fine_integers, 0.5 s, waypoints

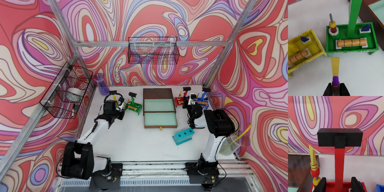R 483 -288 136, 100 5 0, 5 -100 0, 34. L 363 230 129, 69 -21 -70, -38 -92 -9, 9. Camera -122 58 885, 64 0 -77, -1 -100 -1
48258,-28764,13556,-21942,-578,-21982,3368,36289,22986,12947,27664,-5994,11941,869

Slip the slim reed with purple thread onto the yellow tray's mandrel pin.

48245,-28740,13549,-21950,-557,-21978,3394,39441,28040,16973,24397,-4778,17408,360
